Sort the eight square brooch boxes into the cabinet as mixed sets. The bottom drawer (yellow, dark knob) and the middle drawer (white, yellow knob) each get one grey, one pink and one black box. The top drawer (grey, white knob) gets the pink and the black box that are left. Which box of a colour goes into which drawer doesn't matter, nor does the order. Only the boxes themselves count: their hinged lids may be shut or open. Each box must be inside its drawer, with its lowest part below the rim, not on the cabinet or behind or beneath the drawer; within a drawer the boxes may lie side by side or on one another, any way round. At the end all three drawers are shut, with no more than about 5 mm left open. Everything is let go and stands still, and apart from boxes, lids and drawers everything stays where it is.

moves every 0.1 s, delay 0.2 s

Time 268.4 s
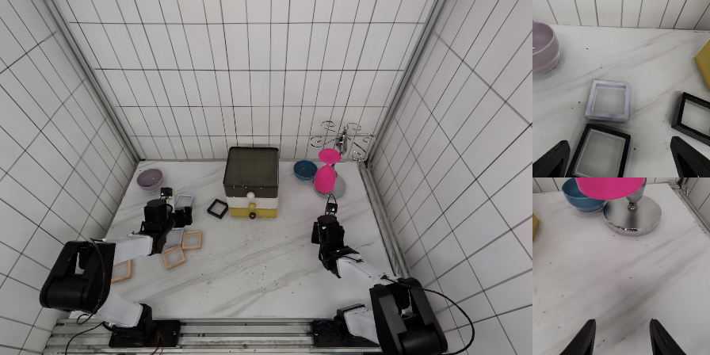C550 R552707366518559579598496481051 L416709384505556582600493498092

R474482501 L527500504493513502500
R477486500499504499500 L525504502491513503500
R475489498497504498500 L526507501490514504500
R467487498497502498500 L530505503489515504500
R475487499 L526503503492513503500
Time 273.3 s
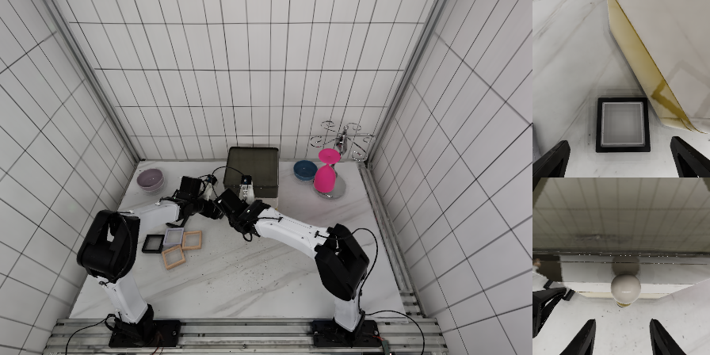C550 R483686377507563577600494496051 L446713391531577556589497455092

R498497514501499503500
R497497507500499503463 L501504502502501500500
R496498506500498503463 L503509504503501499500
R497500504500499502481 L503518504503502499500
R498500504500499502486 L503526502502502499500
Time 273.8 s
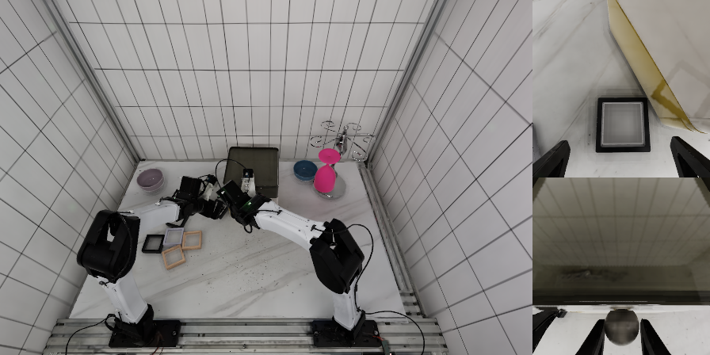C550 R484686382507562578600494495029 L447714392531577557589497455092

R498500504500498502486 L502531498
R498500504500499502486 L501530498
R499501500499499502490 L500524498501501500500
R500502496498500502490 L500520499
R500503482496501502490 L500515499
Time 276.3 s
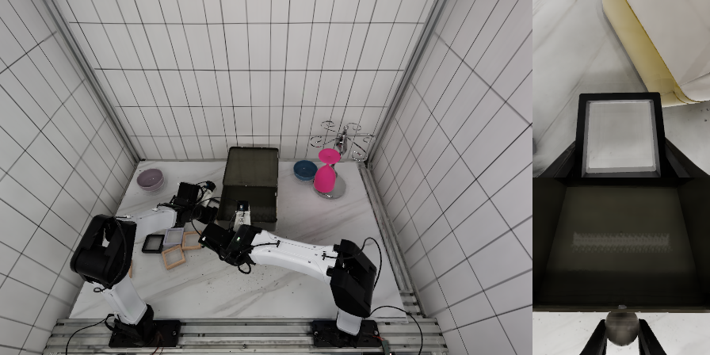C550 R481686348507570571600494495029 L445714384531579554589497454069

R505502486496499501490 L488462481502495498490
R504502489496500501522 L487462481502495498490
R503502493497500501522 L486465479501495499490
R503501497499501500517 L484461475501495499490
R504499501 L487465480501495499490
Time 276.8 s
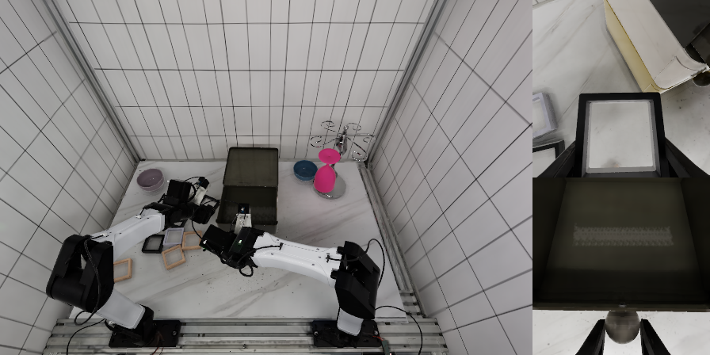C550 R481686343504574567600497497049 L442701377531577556589496455069

R503497504503501498500 L485465480501494499490
R502496504503500498500 L484464480501493499490
R502496504503500499500 L482455479503492498490
R502496504503500499500 L484456485505492498490
R505494497505503499500 L486454486505490498490
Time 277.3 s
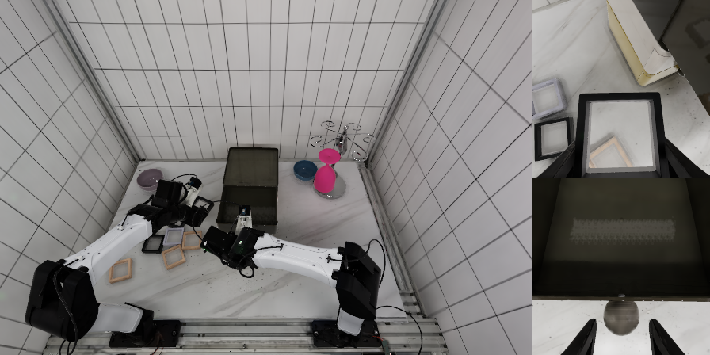C550 R482687343505575566600497497050 L439689369530577557591496458069

R508493490507504499500 L488455486504487499490
R511492483508506500500 L490451483504484499490
R514492473510506500500 L504454485505483498490
R516492467513506501500 L516463488504482498490
R517493462515506501500 L522473491503481498490
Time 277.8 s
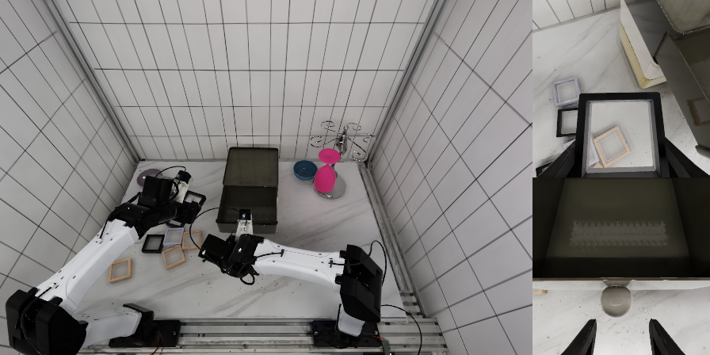C550 R484685338507569572600496494050 L438674364524573564595497467069

R515494472512506501500 L512481496502482499490
R513497477512505501500 L513488499501482499490
R513500478512504501500 L518491499500483499490
R514503474512502499500 L527492499500484499490
R511502477510501499500 L522492499500487499490
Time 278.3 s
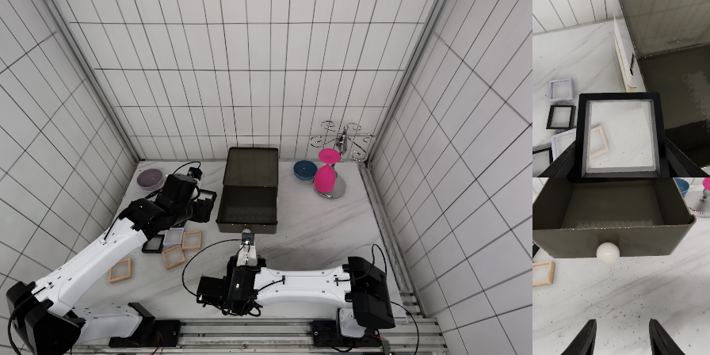C550 R486683324506558581600499493050 L451669361516574566598498479069

R508503486507501498500 L520491500500486499490
R506505493504501496500 L522490499500486499490
R504508495503500495500 L529490499500486499490
R504509496502500494500 L522493498500489499490
R503509497501499493500 L518497501500489499490
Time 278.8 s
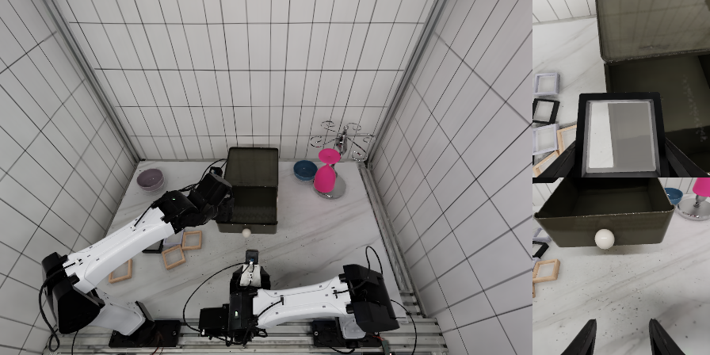C550 R488683317503552585600502495050 L468669361511576564599497486069

R503508499501500494500 L514498503501490500490
R503508501501500494500 L516497505502491499490
R503508501501500494500 L515497504502492500490
R503508501501500494500 L511496503501493500490
R503507501501500494500 L507494504502493499490
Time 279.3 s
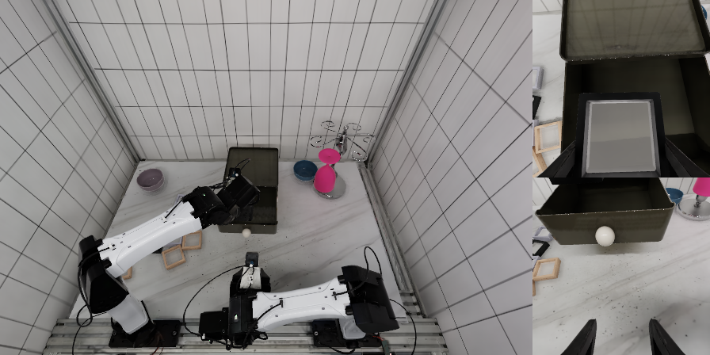C550 R488684316503552585600502495050 L480672361508578562600497492069

R503506500501500495500 L500493503502494500490
R503503500501500496500 L498493503503495500490
R502501500 L498493504503496500490
L500494505503497500490
L502494505503497500490
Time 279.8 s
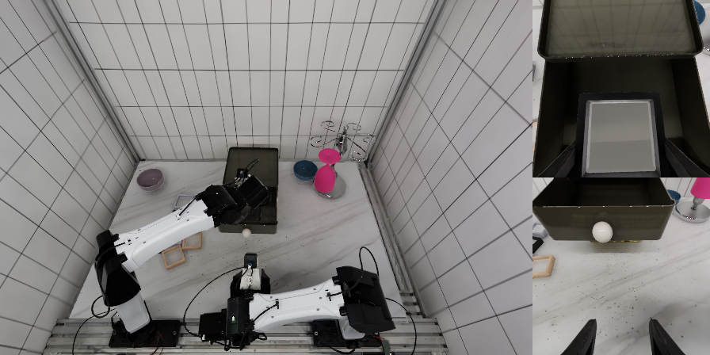C550 R488686316506551586600497495050 L484673362507578562600496494069

L504494505503497500490
L503493505503498500490
L500492504503497500490
L496491504503497500490
L495491503503497500490
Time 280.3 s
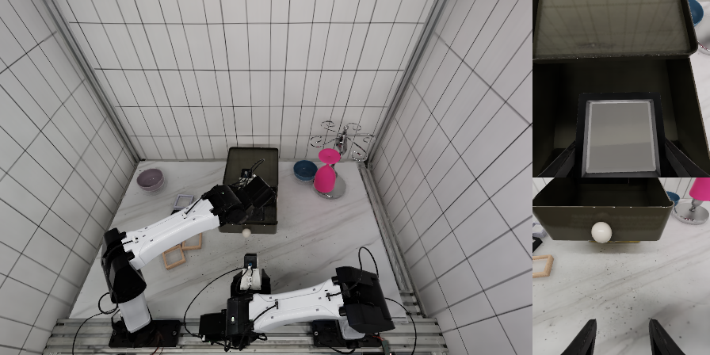C550 R488686316506551586600496495050 L486674362507579561600496494069

L495491503503497500490
L495491503503497500490
L494491503503497500490
L495492502503497500490
L495494501502498500490
L496495501
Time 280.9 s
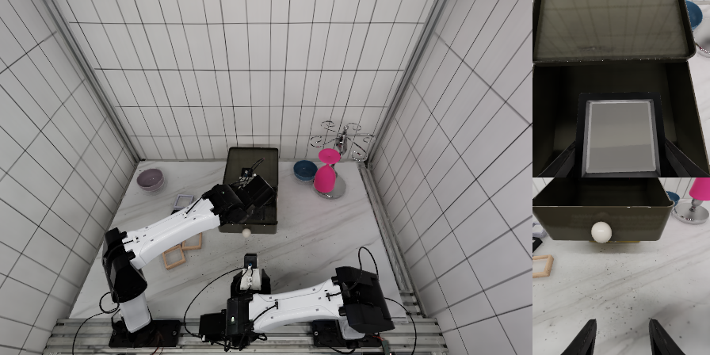C550 R488686316506551586600496495050 L486673363506578562600496495069

L498496500
L499496500
L499496500
L499496500
L499497500
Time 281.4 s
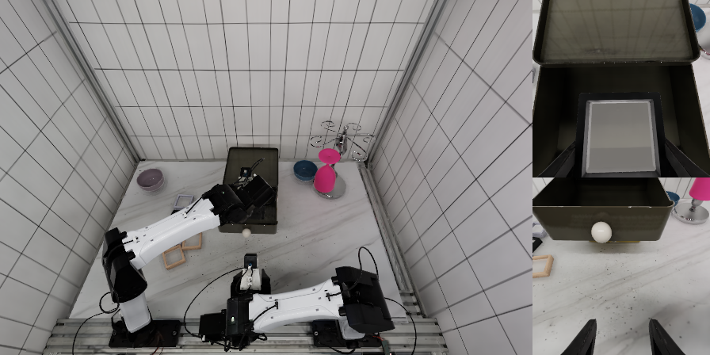C550 R488686316506551586600496495050 L485673363505577563600497496069

L499497500
L500497499
L500497499
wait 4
L502503501
L503506502
L504513506498501500490
L505521510497501500490
L507529513495502500490
L506539516494502501490
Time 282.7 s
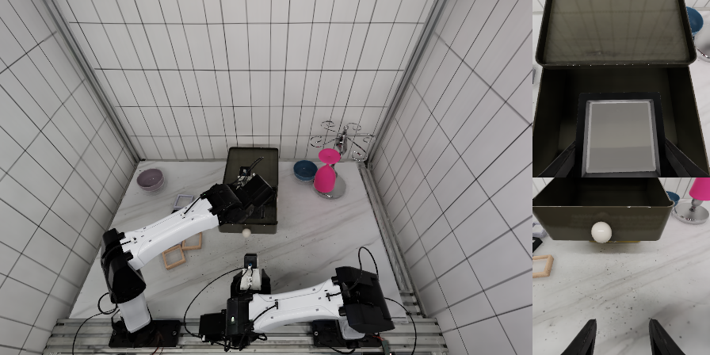C550 R488686316506551586600496495050 L486671364507577564600495496069

L506547517492502503490
L506550515492502504490
L506546513492502504490
L504541511493502503490
L503533508494502503490
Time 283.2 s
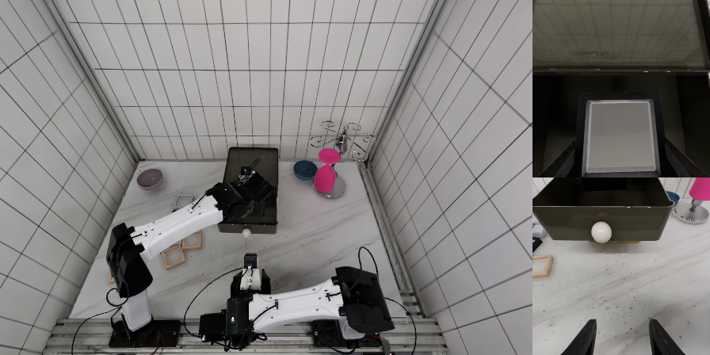C550 R488686316506551586600496495050 L486680369506580560600495497069

L502529505495502503490
L503525503496502503490
L503523502496502503490
L502523501496502503516
L502523501496502503516
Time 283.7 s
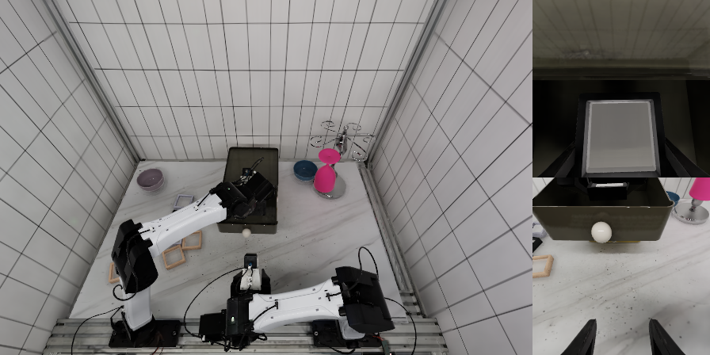C550 R488686316506551586600496495050 L486683371506581559600494498069

L501523501496502503512
L501523501496502504500
L500521500496502504500
L501514500497501502500
L500505499
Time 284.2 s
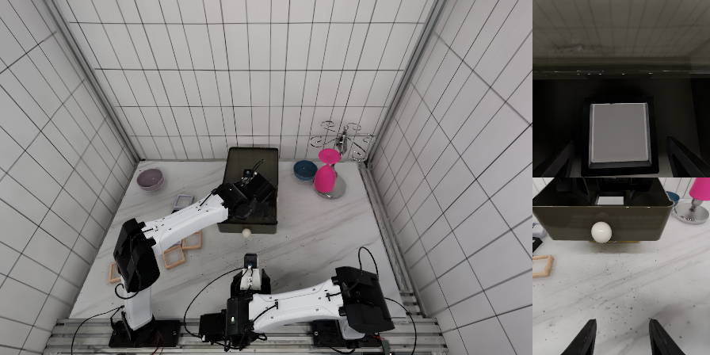C550 R488686316506551586600496495050 L487688371505582557600497496083

hold
L497493496501499501500
L493489492501499502500
L489472482503498503500
L485454473505497503500
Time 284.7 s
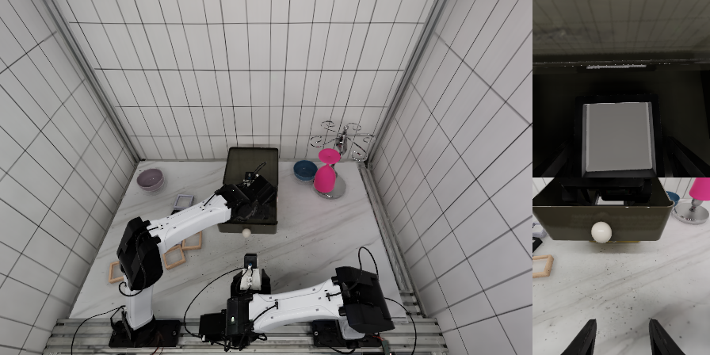C550 R488686316506551586600496495050 L487690371504583555600498496083

L474437465508495501508
L466426461511494499508
L469441473510493498505
L460452472509492500500
L454463469507491502500
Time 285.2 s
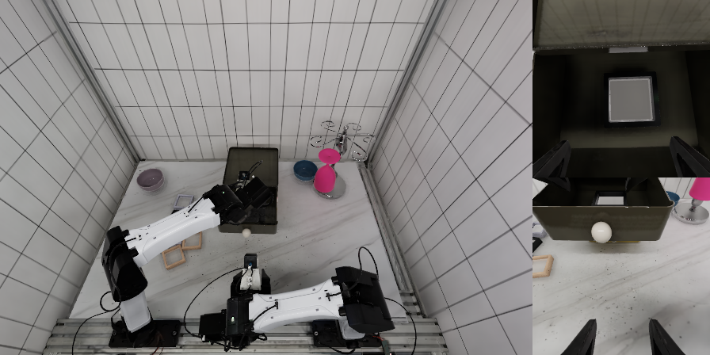C550 R488686316506551586600496495050 L480672361504579561600498497091

L449471467505492502500
L448470470506492500500
L449473475507492500500
L450484479505493500500
L450492481503494500500
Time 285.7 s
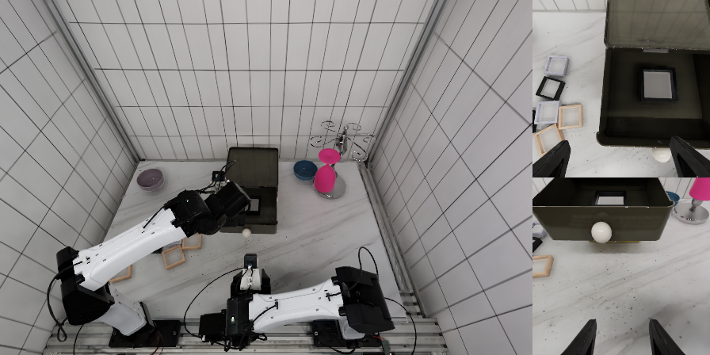C550 R488686316506551586600496495050 L465662350500575566600498503091

L452497482502494500500
L452501486502495500500
L454507488500497500500
L456511489
L461513491499501498500
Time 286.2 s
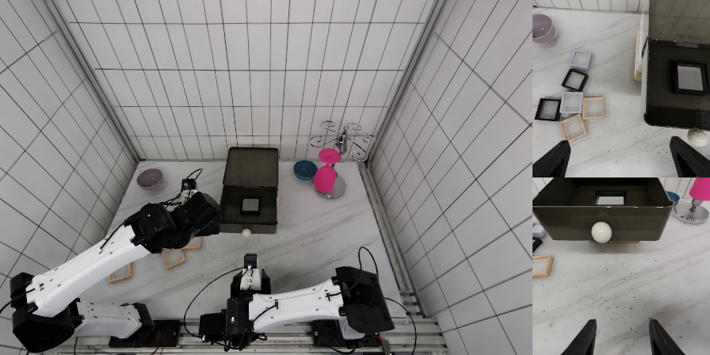C550 R488686316506551586600496495050 L447663344495575566600498510091

L465515492499503498500
L466517493498503498500
L481510496499504498500
L482510497499505498500
L479512497499505498500
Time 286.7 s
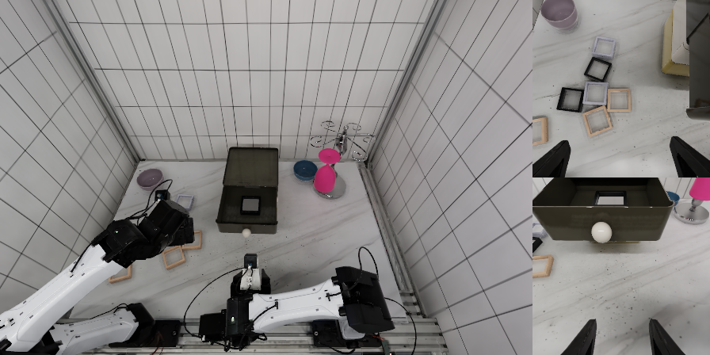C550 R488685316506551586600496495050 L429671340493578563599499513091

L469517495499504498500
L479510496501505498500
L482509497501506499500
L480511499501506499500
L471516498500505499500
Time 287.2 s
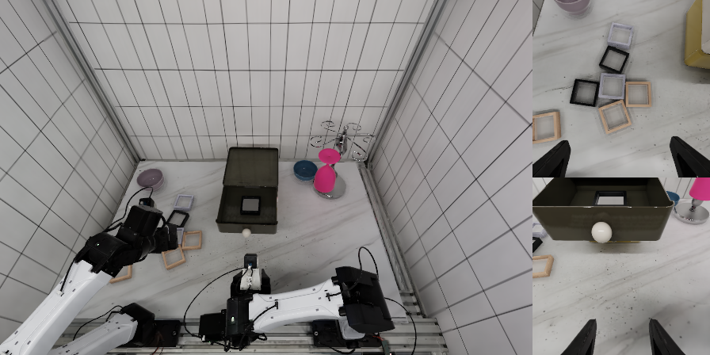C550 R488685316506551586600496495050 L418678339494580560599498512091

L480510499502505499500
L483507500503507499500
L481508502503507499500
L470512501503504500500
L478508502503505500500
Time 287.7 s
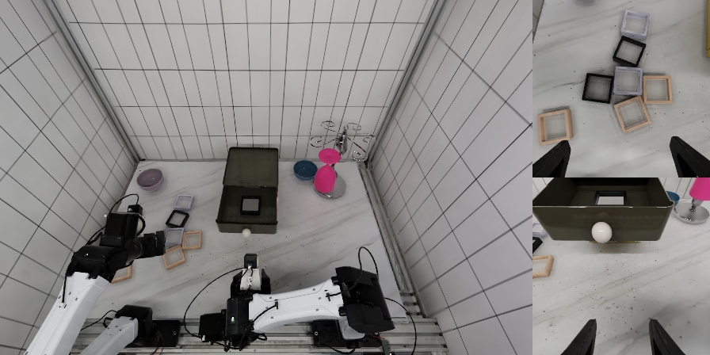C550 R488685316506551586600496495050 L405686337493582557599498515091

L480507503504506501500
L477507505504505501500
L470510504503503502500
L476507505504503502500
L478509506504504502500
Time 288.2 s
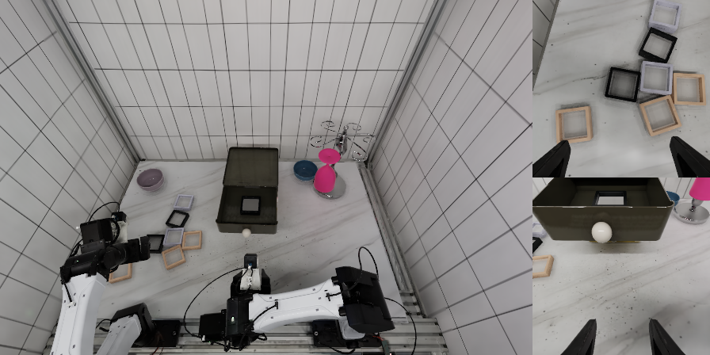C550 R488685316506551586600496495050 L391693334489583555598499521091

L476512506504503502500
L469515504504501503500
L475510506504502503500
L478513506504502503500
L479514506504502503500
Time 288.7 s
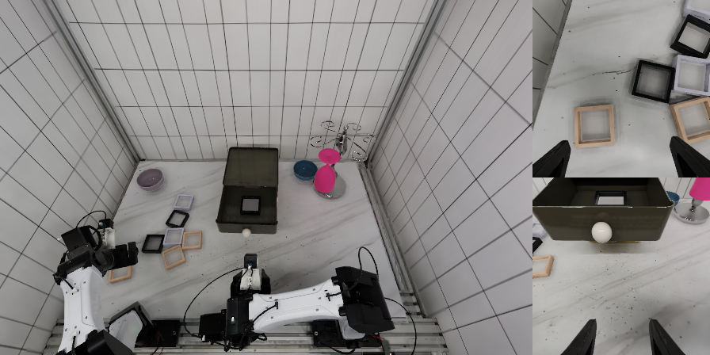C550 R488685316506551586600496495050 L379702333487585551597499525091

L479518503503500502500
L481515504502500501500
L486508506504501502500
L490505506504501501500
L494505503503500500500
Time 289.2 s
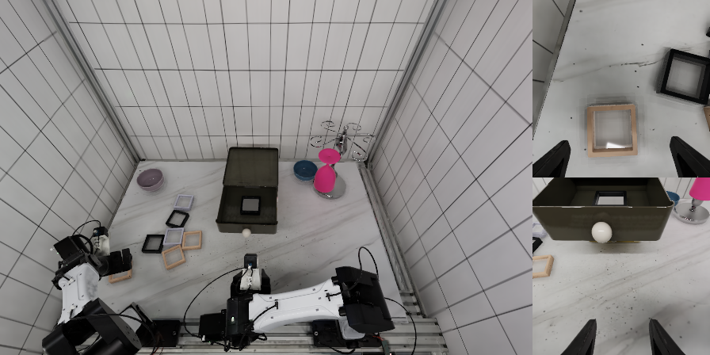C550 R488685316506551586600496495050 L371711331486586549596500528091

L496505502502500499500
L497504502501500499500
L498503502502500498500
L499504501501500498500
L499504501
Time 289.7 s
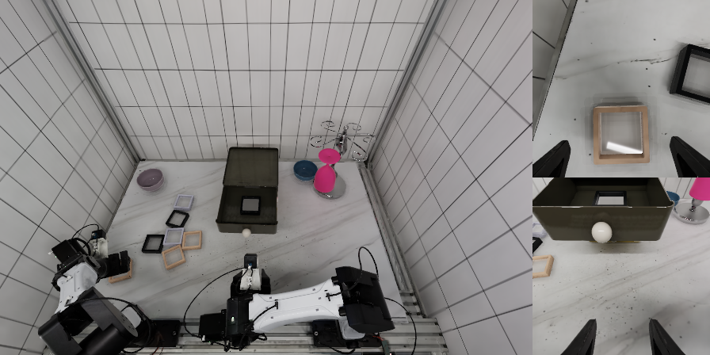C550 R488685316506551586600496495050 L369715330486587547596499529091

L500504501501500498500
L500501502
L500499503
L501497504
L501497504
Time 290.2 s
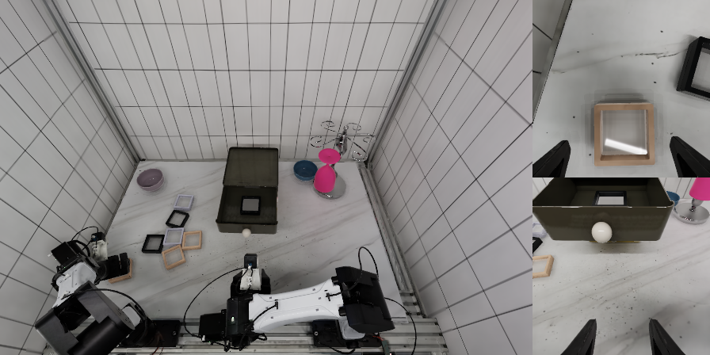C550 R488685316506551586600496495050 L369717329487588546595498530091

L502497504
L502497504
L502497503
L501498502
L501498502
L500498501
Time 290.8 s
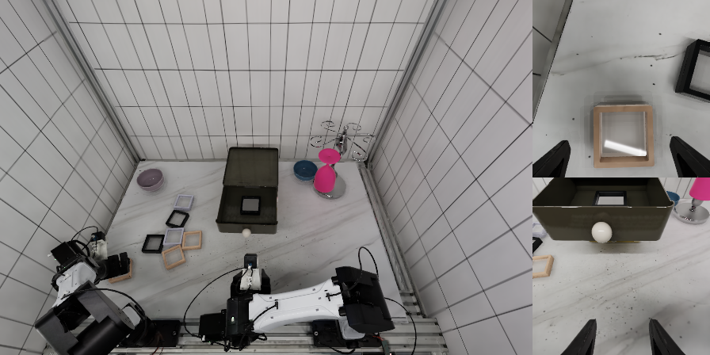C550 R488685316506551586600496495050 L369717330488587547595497530091

hold
hold
L498503502502500502500
L496507503503500503500
L497514502502500503500
L496517503
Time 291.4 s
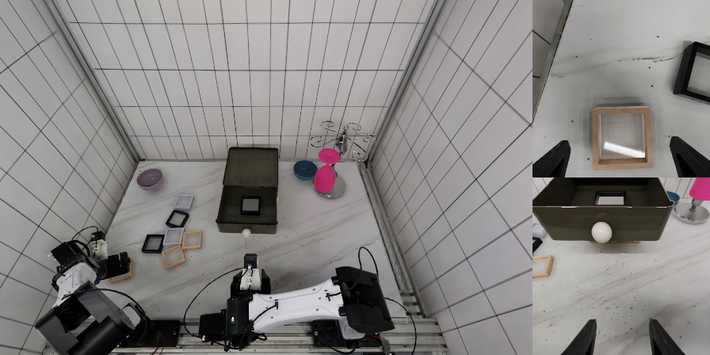C550 R488685316506551586600496495050 L369718330488587548596497529091

L496519502
L497519501
L497517501500500501500
L497515501
L497512501499500500500
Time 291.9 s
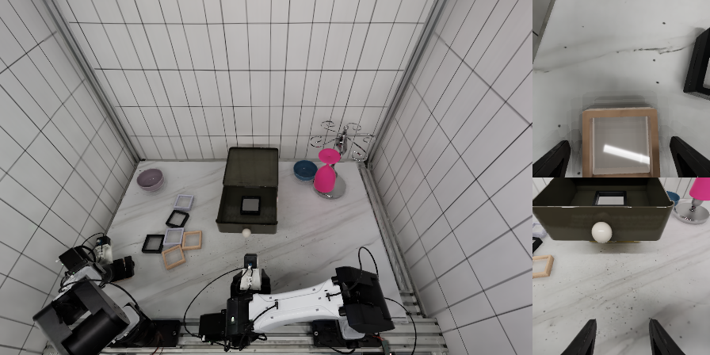C550 R488685316506551586600496495050 L370725330487586549596497529091

L499509499
L499506499499500500466
L500505498499500500466
L500505498499500499482
L500505498499500499490
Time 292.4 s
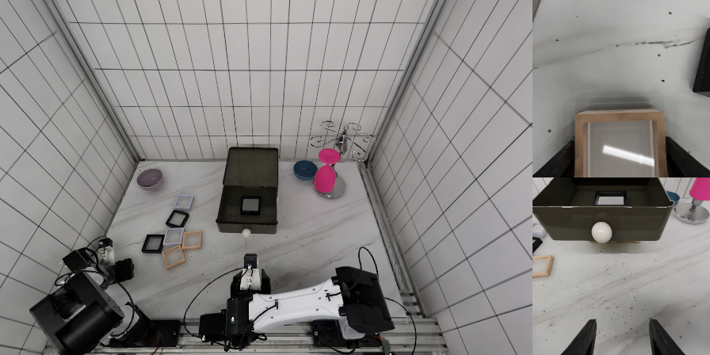C550 R488685316506551586600496495050 L370728330487586549596497529069

L510497493495498496490
L520490487492497492490
L529472490492497493490
L531455497494496496490
L536449505496496499490
